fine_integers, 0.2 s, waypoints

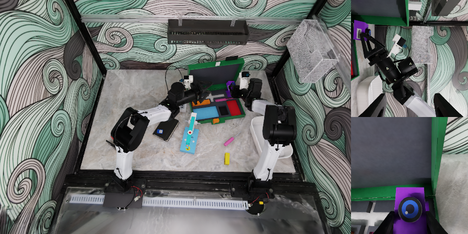R 557 -263 98, 82 32 -47, 24 -94 -23, 40. L 423 -91 247, 45 -89 1, 0 1 100, 61. Camera -159 45 956, 50 3 -86, 3 -100 -1
55667,-26256,9758,-24482,-1313,-13909,3984,42298,-9091,24660,15299,3648,3618,6110

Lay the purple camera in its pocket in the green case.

55728,-26557,7088,-24824,-1278,-13617,2705,42294,-9095,24661,15301,3641,3624,6194
